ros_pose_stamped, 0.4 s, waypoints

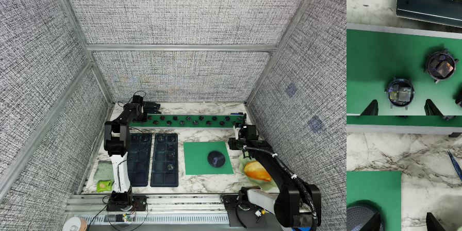R 297 -304 115, 55 0 -84, 0 -100 0, 52. L 508 288 69, 38 2 -93, 7 -100 0, 52. Camera -131 69 885, 64 -1 -77, -1 -100 1
right_pose: {position: {x: 0.2969, y: -0.3044, z: 0.1145}, orientation: {x: 0.958, y: 0.002, z: 0.287, w: 0.002}}
right_gripper: {position: 0.0518}
left_pose: {position: {x: 0.5082, y: 0.2878, z: 0.0687}, orientation: {x: -0.981, y: -0.034, z: -0.191, w: 0.004}}
left_gripper: {position: 0.0518}

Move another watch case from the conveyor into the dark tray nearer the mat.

right_pose: {position: {x: 0.2970, y: -0.3044, z: 0.1146}, orientation: {x: 0.958, y: 0.003, z: 0.287, w: 0.002}}
right_gripper: {position: 0.0520}
left_pose: {position: {x: 0.5118, y: 0.2884, z: 0.0574}, orientation: {x: -0.980, y: -0.035, z: -0.195, w: 0.005}}
left_gripper: {position: 0.0523}
